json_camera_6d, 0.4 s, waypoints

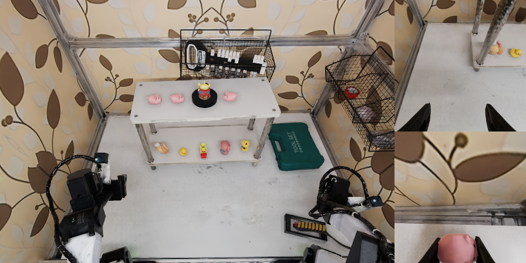R 567 277 814, 82 22 53, 6 88 -46, 39. L -276 154 746, 0 -24 97, 100 -2 -1, 65. Camera 882, -2 -64 -77
{"right": {"position": [0.567, 0.277, 0.814], "rotation": [0.566, -0.416, -0.712, 0.064, 0.883, -0.465], "gripper": 0.039}, "left": {"position": [-0.276, 0.154, 0.746], "rotation": [-0.021, -0.970, -0.243, 1.000, -0.019, -0.008], "gripper": 0.065}}

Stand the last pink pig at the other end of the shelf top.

{"right": {"position": [0.525, 0.252, 0.837], "rotation": [0.582, -0.712, -0.391, 0.550, 0.700, -0.456], "gripper": 0.036}, "left": {"position": [-0.276, 0.154, 0.747], "rotation": [-0.020, -0.970, -0.242, 1.000, -0.019, -0.009], "gripper": 0.065}}
